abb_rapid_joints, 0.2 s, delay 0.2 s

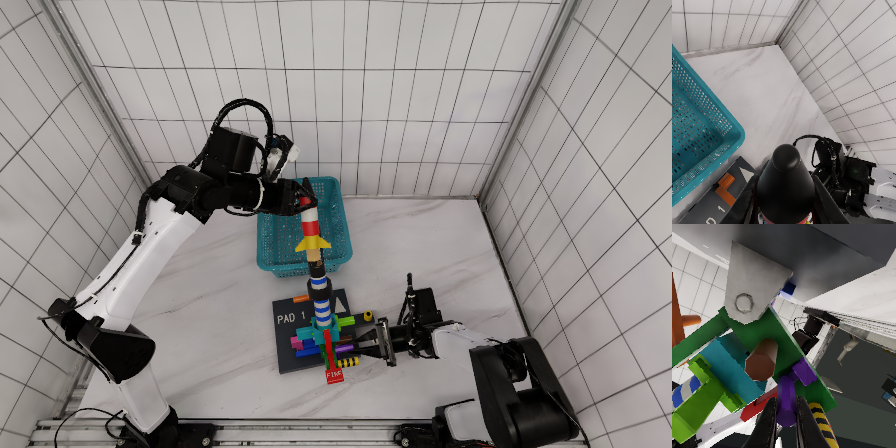R joints 12 79 22 -4 -75 93, 172 -101 108, -9 97 -22, -88 -18 -43, 13. L joints -32 103 123 -58 27 -19, 365 -2 380, 36 -75 -56, -55 -65 52, 33. Camera -123 -60 886, 65 0 -76, 0 -100 0
T_ROB_R: MoveAbsJ [11.9,79.3,22.3,-4.0,-75.4,92.8], vmax, fine, tool0;
T_ROB_R: g_MoveTo 13.0;
T_ROB_L: MoveAbsJ [-31.7,103.4,123.0,-57.6,26.6,-18.9], vmax, fine, tool0;
T_ROB_L: g_MoveTo 33.3;

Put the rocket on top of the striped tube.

T_ROB_R: g_MoveTo 0.4;
T_ROB_L: MoveAbsJ [-31.7,98.6,115.2,-47.8,25.4,-17.0], vmax, fine, tool0;
T_ROB_L: g_MoveTo 21.9;
